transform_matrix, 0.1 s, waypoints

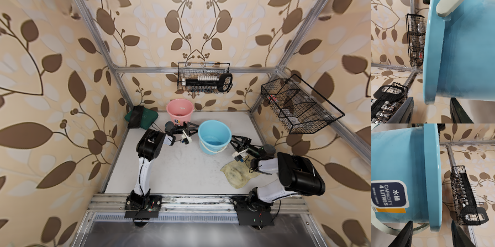R 323 -231 174, 60 80 4, 1 -6 100, 47. L 407 -8 174, 1 -99 11, -7 -11 -99, 46. Camera -55 64 798, 63 1 -78, 1 -100 0
right matrix: -0.801 0.014 0.598 0.323 0.596 -0.065 0.800 -0.231 0.050 0.998 0.043 0.174; gripper: 0.047
left matrix: -0.997 -0.072 0.014 0.407 -0.006 -0.109 -0.994 -0.008 0.073 -0.991 0.108 0.174; gripper: 0.046

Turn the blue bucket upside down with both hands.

right matrix: -0.791 -0.006 0.612 0.334 0.611 -0.057 0.789 -0.225 0.030 0.998 0.048 0.177; gripper: 0.046
left matrix: -0.997 -0.062 0.041 0.409 -0.034 -0.107 -0.994 -0.017 0.066 -0.992 0.105 0.174
